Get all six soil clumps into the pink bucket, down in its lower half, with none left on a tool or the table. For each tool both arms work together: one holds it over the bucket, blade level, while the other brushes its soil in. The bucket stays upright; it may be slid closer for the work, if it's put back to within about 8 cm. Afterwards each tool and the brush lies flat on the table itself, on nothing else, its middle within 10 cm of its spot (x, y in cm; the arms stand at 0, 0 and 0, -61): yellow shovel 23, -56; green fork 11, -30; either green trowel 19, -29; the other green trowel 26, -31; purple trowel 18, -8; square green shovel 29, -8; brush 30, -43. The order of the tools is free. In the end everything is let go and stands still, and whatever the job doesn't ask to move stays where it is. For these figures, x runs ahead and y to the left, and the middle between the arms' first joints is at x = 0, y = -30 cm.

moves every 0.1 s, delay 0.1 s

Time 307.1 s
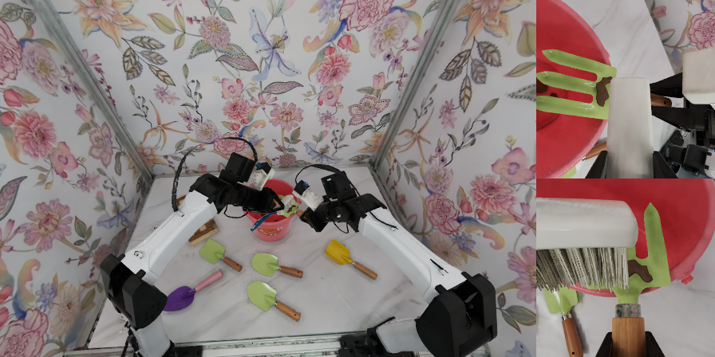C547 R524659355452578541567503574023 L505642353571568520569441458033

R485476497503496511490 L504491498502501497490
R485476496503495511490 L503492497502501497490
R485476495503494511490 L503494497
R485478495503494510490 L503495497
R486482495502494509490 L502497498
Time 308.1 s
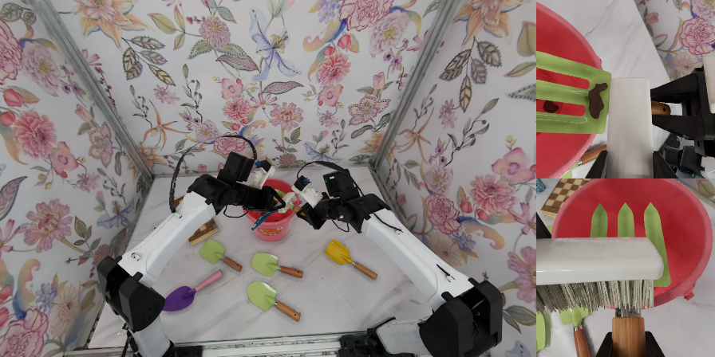C547 R521653354444571542565506576023 L505639353573565522566439456033

hold
R501504499
R501504499
R501504499
R501504499
R501504499
R501504500
R501503500
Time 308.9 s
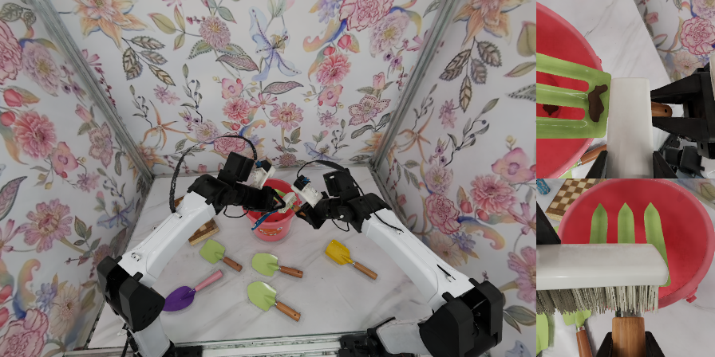C547 R520652354443571541564507577023 L505639353573565522566439456033

R501503501
R501503501
R501502501
R501502501
R501502501 L500506499499501498490
R501502501 L501512498499502495490
R501501501 L501515498499501495490
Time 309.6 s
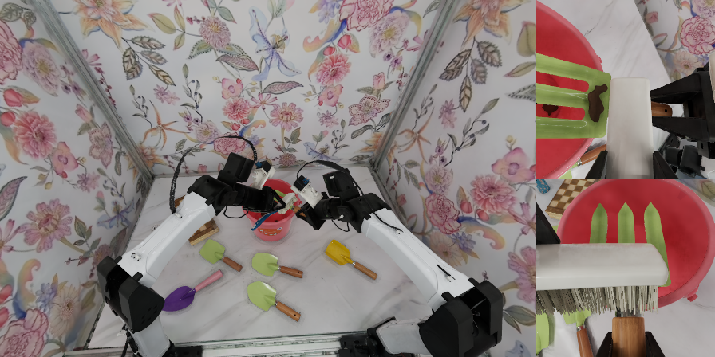C547 R520653354443571541564507576023 L505641353574564521566439456033

L503512501501501495490
R499498502 L503507503501500496490
R499496502 L502506503
R498496502 L501505503
R498496502502499502490 L499505502
